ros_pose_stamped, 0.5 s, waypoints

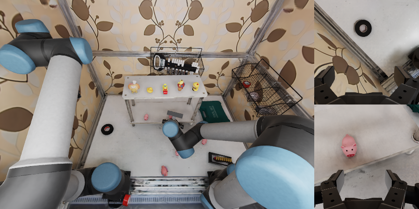R 347 -38 129, 61 -19 -77, -31 -95 -1, 60. L 322 483 439, -1 0 -100, -68 -73 1, 85. Camera -132 81 880, 65 -1 -76, 0 -100 1
right_pose: {position: {x: 0.3469, y: -0.0377, z: 0.1288}, orientation: {x: 0.929, y: -0.149, z: 0.336, w: 0.048}}
right_gripper: {position: 0.0600}
left_pose: {position: {x: 0.3217, y: 0.4825, z: 0.4387}, orientation: {x: 0.930, y: -0.367, z: -0.005, w: 0.003}}
left_gripper: {position: 0.0850}

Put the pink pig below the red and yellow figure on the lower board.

right_pose: {position: {x: 0.1795, y: -0.0648, z: 0.0515}, orientation: {x: 0.954, y: -0.154, z: 0.255, w: 0.040}}
right_gripper: {position: 0.0603}
